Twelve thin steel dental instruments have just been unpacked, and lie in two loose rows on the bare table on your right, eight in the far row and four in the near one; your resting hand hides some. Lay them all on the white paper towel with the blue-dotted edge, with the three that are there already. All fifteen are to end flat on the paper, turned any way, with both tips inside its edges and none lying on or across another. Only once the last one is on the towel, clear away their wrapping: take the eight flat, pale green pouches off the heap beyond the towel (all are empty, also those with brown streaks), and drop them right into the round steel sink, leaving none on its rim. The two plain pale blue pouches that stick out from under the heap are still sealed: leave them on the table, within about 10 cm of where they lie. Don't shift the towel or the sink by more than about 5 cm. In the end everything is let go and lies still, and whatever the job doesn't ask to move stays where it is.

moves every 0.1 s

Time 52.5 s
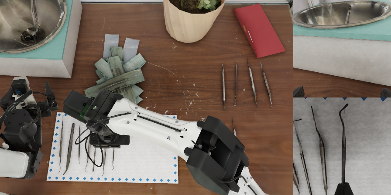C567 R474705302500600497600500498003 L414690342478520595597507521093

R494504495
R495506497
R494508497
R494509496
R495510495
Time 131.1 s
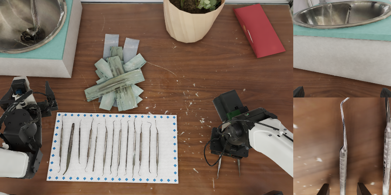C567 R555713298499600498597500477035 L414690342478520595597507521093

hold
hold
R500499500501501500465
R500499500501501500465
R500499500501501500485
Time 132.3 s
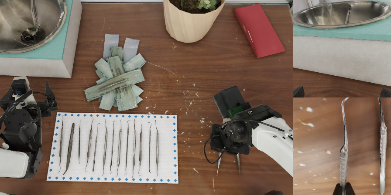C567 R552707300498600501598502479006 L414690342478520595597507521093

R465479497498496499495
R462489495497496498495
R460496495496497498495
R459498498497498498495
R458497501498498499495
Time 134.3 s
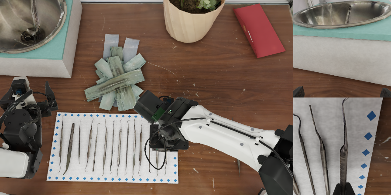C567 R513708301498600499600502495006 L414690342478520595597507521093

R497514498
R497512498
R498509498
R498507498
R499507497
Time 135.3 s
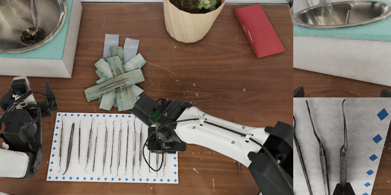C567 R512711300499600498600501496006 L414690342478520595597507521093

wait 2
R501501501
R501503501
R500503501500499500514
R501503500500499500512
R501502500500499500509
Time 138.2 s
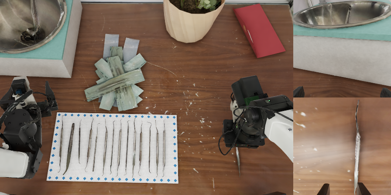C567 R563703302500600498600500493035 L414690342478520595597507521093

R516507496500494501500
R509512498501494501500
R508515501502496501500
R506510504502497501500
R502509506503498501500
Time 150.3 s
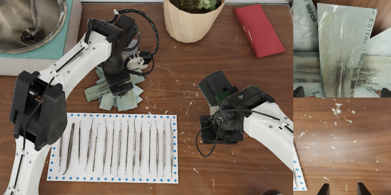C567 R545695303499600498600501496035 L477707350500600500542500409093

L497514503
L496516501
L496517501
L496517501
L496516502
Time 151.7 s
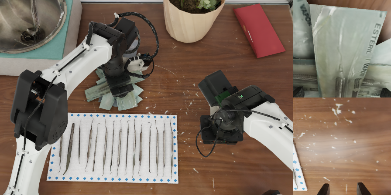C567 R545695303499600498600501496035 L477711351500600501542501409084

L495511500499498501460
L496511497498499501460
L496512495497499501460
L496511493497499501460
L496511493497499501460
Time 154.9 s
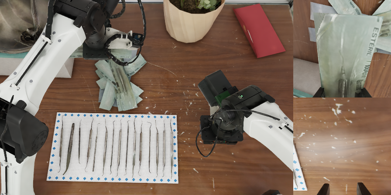C567 R545695303499600498600501496035 L467673361499595531502531405043

L470473539517505496490
L473478537516505495490
L475477538516505494490
L477473539517505493490
L477472540517505493490
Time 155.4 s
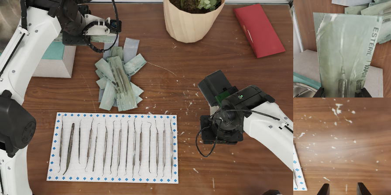C567 R545695303499600498600501496035 L454673374503591541500541409043

L477475540517505493490
L478479541516505493490
L476483541516505494490
L475487540515505494490
L472489536513503491490
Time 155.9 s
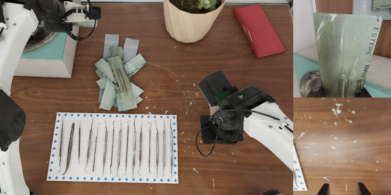C567 R545695303499600498600501496035 L443672387511585552501552414043

L469489532511501489490
L467490525509499486490
L466491520508498484490
L466490516508498483490
L466493513507498482490
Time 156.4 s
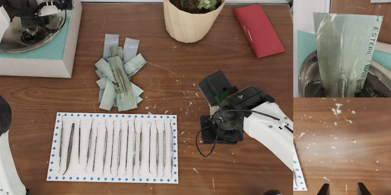C567 R545695303499600498600501496035 L426673393521580556513555417043

L466496511506498482490
L466497511506497482490
L480495509505499486490
L483495508504499487490
L485493508504499488490
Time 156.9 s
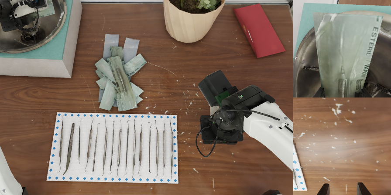C567 R545695303499600498600501496035 L413676395531575558525552419043

L483491509505498488490
L485486509506497491490
L486483509506497492490
L490482509506498492490
L490484509506499492490
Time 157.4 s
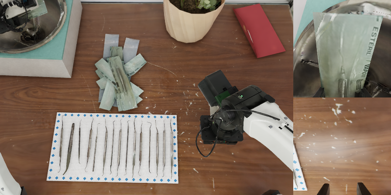C567 R545695303499600498600501496035 L408678396537572559532550420043

L488486508505498493490
L489486508505498494490
L490484508505498495490
L491484508505499495490
L491484507505498495490
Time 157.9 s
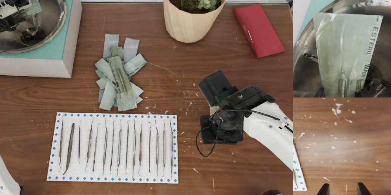C567 R545695303499600498600501496035 L404678397539569561536549421043

L493485505504498495490
L496486504504499496490
L498486504504499497490
L499487505504499497490
L498487505504499498490
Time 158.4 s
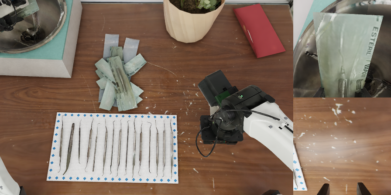C567 R545695303499600498600501496035 L403678397540568561537549421043

L498487505504499498490
L498488504503499498490
L498489504503499499490
L499492503
L500497501
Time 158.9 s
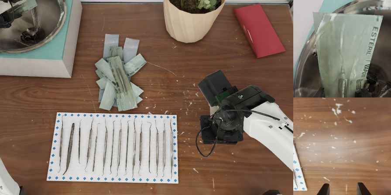C567 R545695303499600498600501496035 L402675398541566563539550423043

hold
hold
hold
L501500499500500500537
L500500499500500500537
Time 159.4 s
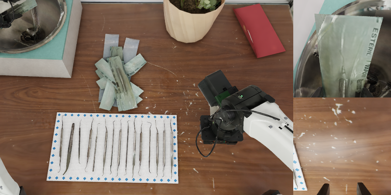C567 R545695303499600498600501496035 L402675398541565564539551423061

L500500499500500500532
hold
hold
hold
hold
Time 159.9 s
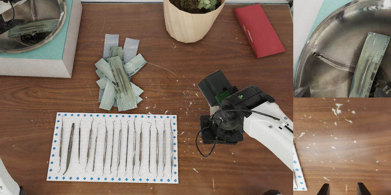C567 R545695303499600498600501496035 L402675398541566564539550423078

L510495494499503503500
L521492488498507505500
L532488482497510508500
L539484478496512511500
L542480476497513512505
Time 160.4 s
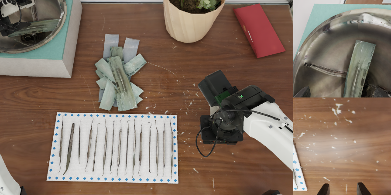C567 R545695303499600498600501496035 L411674394543569558531549418079

L540481475496513513505
L536483474496513514500
L534485474496512514500
L534483474496512514500
L534479474497512514500
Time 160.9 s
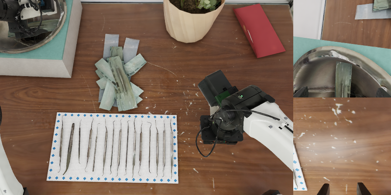C567 R545695303499600498600501496035 L427671386544577546511546412083

L533478474499513514500
L533479473499513514500
L533481472500513515506
L533483474500513515506
L533487473500514516505
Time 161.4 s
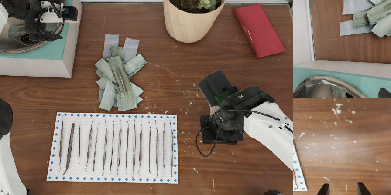C567 R545695303499600498600501496035 L442667378541584537490544411088

L532490474500515516500
L530495474500515516500
L529497474500516517500
L528502475499515517500
L527506475498515516500
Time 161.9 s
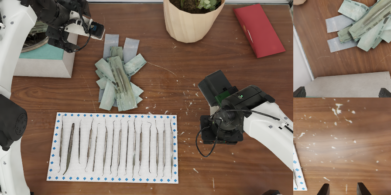C567 R545695303499600498600501496035 L457668369534590528467539414090

L525512477497514516500
L522519479496514516500
L520527482494514517500
L518535483493514517500
L516543485491513517500
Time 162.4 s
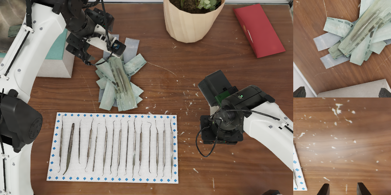C567 R545695303499600498600501496035 L469674362525595519448530420090

L513546485491513517500
L511546485490513518500
L510546486490514518500
L509542486491514517500
L507536486493513515500
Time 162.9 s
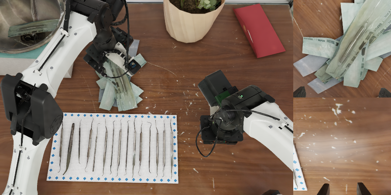C567 R545695303499600498600501496035 L476691358513599506433513427090

L504529487494511513500
L500519491496508510500
L498518492496507510500
L498517492496507509500
L499518492496507509500
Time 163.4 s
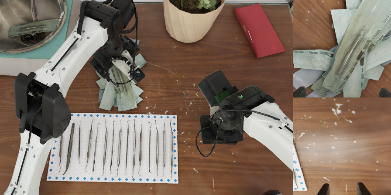C567 R545695303499600498600501496035 L479697357507600503428507431090

L500518491496507509500
L500517491496507509500
L499515492497507508500
L499514492497506508500
L498514492497506508500
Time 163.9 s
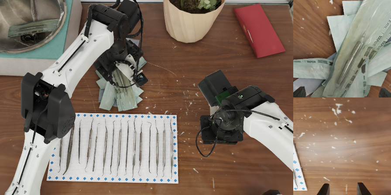C567 R545695303499600498600501496035 L480700356504600502425504434090

L497514492496505507500
L496513493496505507500
L495511494497504507500
L495509494497504506500
L495508494497504506500
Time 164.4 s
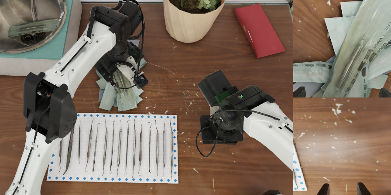C567 R545695303499600498600501496035 L480701355503600501424503435090

L496508494497504506500
L496507494498503505500
L497504495498502504500
L497501496499501502500
L497501497
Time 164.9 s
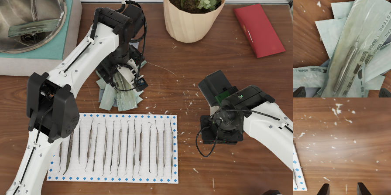C567 R545695303499600498600501496035 L480703354498600500422498437090

L499501499
hold
hold
hold
L497509501500502500500
L495517502500503500500
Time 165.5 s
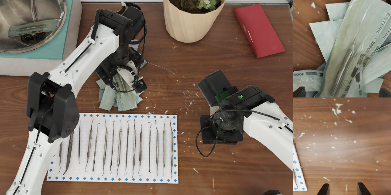C567 R545695303499600498600501496035 L479706353496600497422495438090

L496516504501503499500
L500509508503503498500
L501505511505501497500
L501502510504500497500
L499503508503500498500
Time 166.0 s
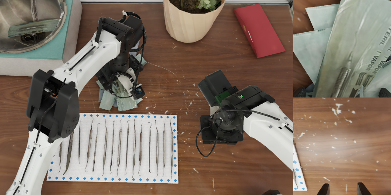C567 R545695303499600498600501496035 L478712352496600495420494441090

L500501509504500498500
L500503508504499498500
L499506508503499498500
L499508508503499498500
L499510508503499498500
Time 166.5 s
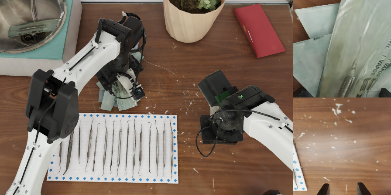C567 R545695303499600498600501496035 L478713352496600496419495441090

L499510508503499498500
L499510508502499498500
L500509508
L500509508
L499509508
L499509508
L500509508
L500509508
L499509508
L500509508502499499460
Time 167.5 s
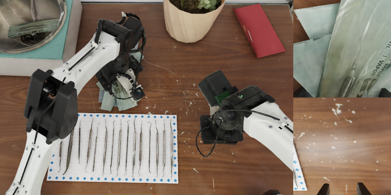C567 R545695303499600498600501496035 L478713351496600497419495441081

L500509508502499499460
L502509509502499498460
L504511510502499497460
L503512509502499497460
L503512509502499497460
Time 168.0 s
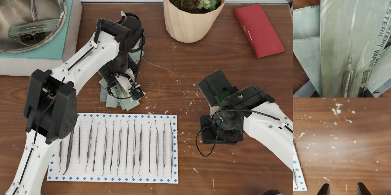C567 R545695303499600498600501496035 L477713352495600497419494441047

L503512508501499498460
L502511507
L502511507
L502511507
L502511507
L502511507
L502511507
L502511507
L502511507
L502498507
L502485507
L503473508504496496490
L501462504504493496490
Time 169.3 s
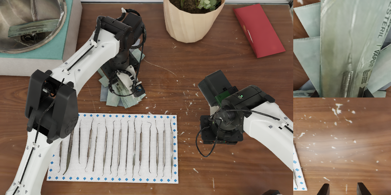C567 R545695303499600498600501496035 L479711354497600500419497441047

L498453500506488494490
L499439501509483492490
L500429502512480490490
L500428502513479489490
L499435500512478490490
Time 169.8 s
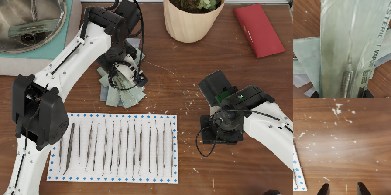C567 R545695303499600498600501496035 L479694355503599511431510429047

L498440499511477490490
L495443503512476490490
L492442506513475489490
L485444513515476489490
L480446521516476489490
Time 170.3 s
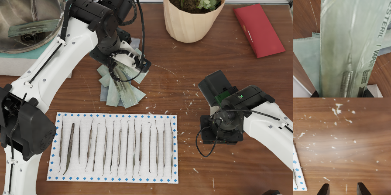C567 R545695303499600498600501496035 L478678357509597524452525416047

L472455528515478489490
L469462533514481489490
L468469536514484490490
L469472536514487490490
L472475535514489490490
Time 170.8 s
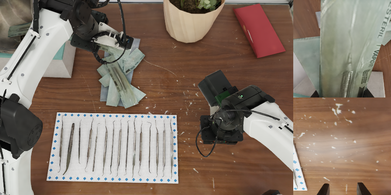C567 R545695303499600498600501496035 L464673368509593535472536411047

L473476534514490489490
L474476535514491489490
L474475536514492489490
L474475538514492489490
L474478538514492490490
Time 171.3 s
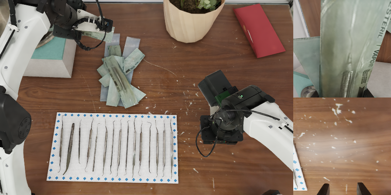C567 R545695303499600498600501496035 L451672380511589545486546413047

L473482539514492490490
L473486539514492490490
L470489535512492487490
L467491531510493485490
L464494523507494483490
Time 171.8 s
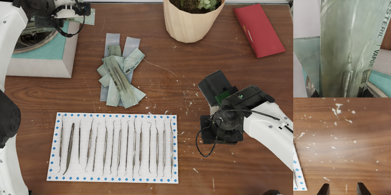C567 R545695303499600498600501496035 L436671391514582555500556417047

L464498518506495481490
L465500514505495481490
L467499512505496480490
L468495513506496480490
L467496513507497480490
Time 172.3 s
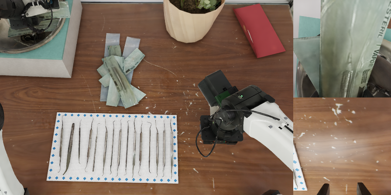C567 R545695303499600498600501496035 L418674394524578558518555419047

L481495510506498484490
L483496509505499485490
L485494509505499486490
L484493510505499486490
L486490509505498490490
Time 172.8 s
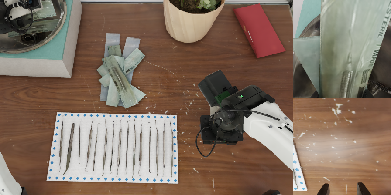C567 R545695303499600498600501496035 L409678395533574559529551419047

L487486510506498491490
L491482510507499492490
L492482511507500492490
L490484510506499493490
L490486509506499493490
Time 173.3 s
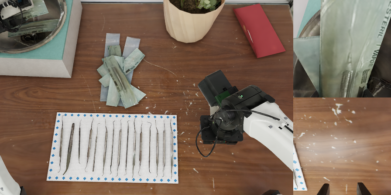C567 R545695303499600498600501496035 L404678396536571561534551421047

L491486507505499493490
L492486507506499493490
L492486508506499494490
L494485508505499495490
L497486507505500496490
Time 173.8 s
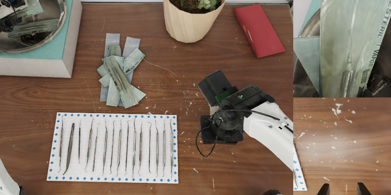C567 R545695303499600498600501496035 L401678396538569562537550422047

L499486507505500496490
L500486505504500496490
L499486505504500497490
L499486505504500497490
L499488505504499498490
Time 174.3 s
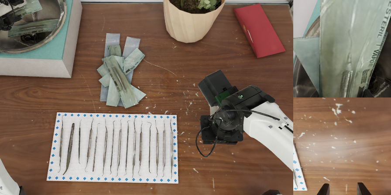C567 R545695303499600498600501496035 L401676397539567563538551423047

L499492503503499498490
L500495502
L500497501
hold
hold
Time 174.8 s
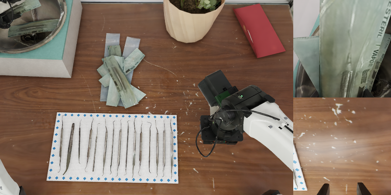C567 R545695303499600498600501496035 L401675398540565565539552424047

hold
hold
hold
hold
L500498499
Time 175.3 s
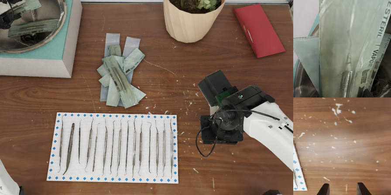C567 R545695303499600498600501496035 L401676398540565564539551424047

L500497499
L500497499
L500496500
L500496500
L500495500
L500495500
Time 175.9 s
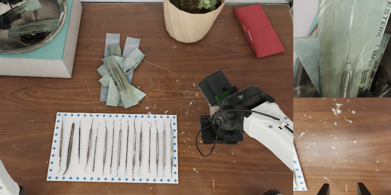C567 R545695303499600498600501496035 L401676398540565564539551423047

L500496500501500501533
L499495500501500501533
L500496500501500501528
L500497500
hold
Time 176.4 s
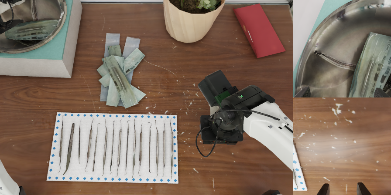C567 R545695303499600498600501496035 L401675398540565565539552424078

hold
hold
L510499496496496500500
L521497491493491499500
L531494486490486498500
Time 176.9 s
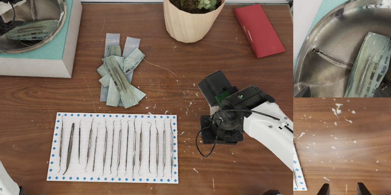C567 R545695303499600498600501496035 L403675396537567564543548424078

L540490485489483497500
L540490486488480497506
L535494486487478497506
L531499484486477497506
L530503481484476496500
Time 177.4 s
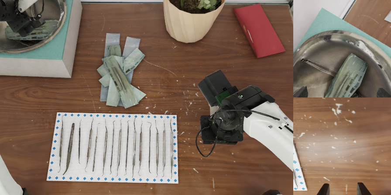C567 R545695303499600498600501496035 L421668390527574562558539428085

L531506479483475496500
L532506479482475496500
L532509478482474497500
L532508479483474497500
L531509479483473497507
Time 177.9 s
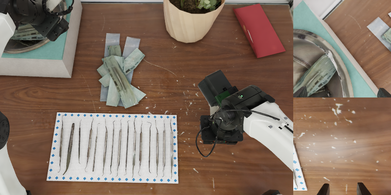C567 R545695303499600498600501496035 L437668383516583553576523440087

L530512480483472497507
L529519480482472498500
L528531481480472498500
L527542480478473499500
L526546480478473499500
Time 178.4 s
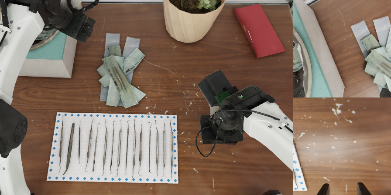C567 R545695303499600498600501496035 L451669376509590542591510460092

L525546480479474500500
L525544481480474500500
L523546482482475500500
L522548481483475500500
L520550481482476500500
